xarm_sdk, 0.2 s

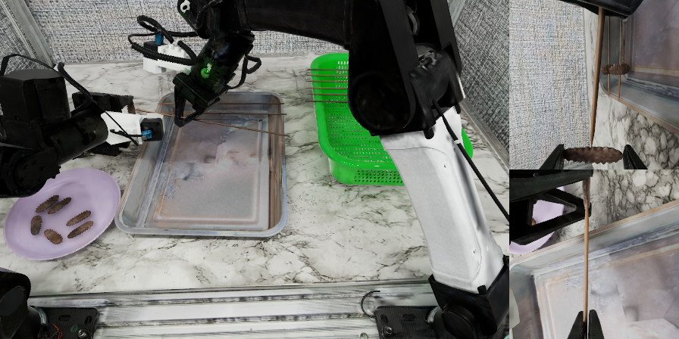R 330 105 129, -13 59 -80, 90 -28 -35, 2. L 351 207 133, 89 -27 -36, -36 3 -93, 45. Camera -124 -39 500, 66 2 -75, 0 -100 -2
right.set_servo_cartesian([330.2, 104.8, 129.1, -156.4, -29.6, 60.8])
right.set_gripper_position(15)
left.set_servo_cartesian([351.2, 207.0, 132.9, -111.0, -4.0, -105.2])
left.set_gripper_position(418)

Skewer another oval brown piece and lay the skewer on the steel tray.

right.set_gripper_position(0)
left.set_servo_cartesian([350.2, 201.6, 132.9, -110.9, -4.1, -104.9])
left.set_gripper_position(403)
